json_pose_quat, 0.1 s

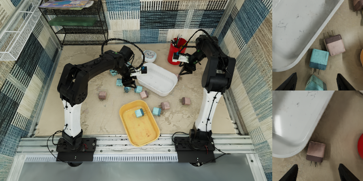R 427 -284 90, 6 46 -89, 99 -14 -1, 64. L 339 1 88, -2 -46 -89, -100 1 1, 64. Camera -184 -19 860, 52 1 -86, -1 -100 -2
{"right": {"position": [0.427, -0.284, 0.090], "rotation": [0.160, -0.734, -0.636, -0.177], "gripper": 0.064}, "left": {"position": [0.339, 0.001, 0.088], "rotation": [0.173, 0.684, -0.690, 0.161], "gripper": 0.064}}

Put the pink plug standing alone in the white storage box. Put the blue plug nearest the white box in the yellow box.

{"right": {"position": [0.427, -0.289, 0.045], "rotation": [0.153, -0.724, -0.648, -0.181]}, "left": {"position": [0.338, 0.001, 0.050], "rotation": [0.166, 0.685, -0.686, 0.178]}}
